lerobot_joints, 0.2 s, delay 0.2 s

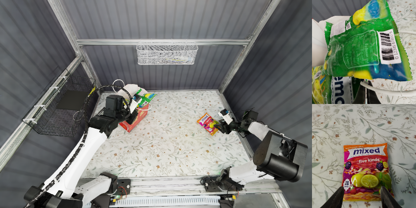R joints -32 91 51 -28 -41 -59, 337 -378 86, 58 43 -69, 59 -81 -2, 54. L joints -18 69 66 -36 10 23, 336 171 264, 68 -40 -62, -63 -75 -20, 2. Camera -51 62 797, 63 -1 -78, -3 -100 0
{"right_j1.pos": -32.4, "right_j2.pos": 91.5, "right_j3.pos": 50.8, "right_j4.pos": -28.0, "right_j5.pos": -41.5, "right_j6.pos": -58.8, "right_grip.pos": 59, "left_j1.pos": -17.6, "left_j2.pos": 69.1, "left_j3.pos": 66.0, "left_j4.pos": -35.7, "left_j5.pos": 10.2, "left_j6.pos": 23.2, "left_grip.pos": 2}

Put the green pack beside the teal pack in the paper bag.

{"right_j1.pos": -32.4, "right_j2.pos": 91.5, "right_j3.pos": 50.8, "right_j4.pos": -28.0, "right_j5.pos": -41.5, "right_j6.pos": -58.8, "right_grip.pos": 58, "left_j1.pos": -8.1, "left_j2.pos": 76.4, "left_j3.pos": 73.9, "left_j4.pos": -42.0, "left_j5.pos": 24.6, "left_j6.pos": 27.1, "left_grip.pos": 0}
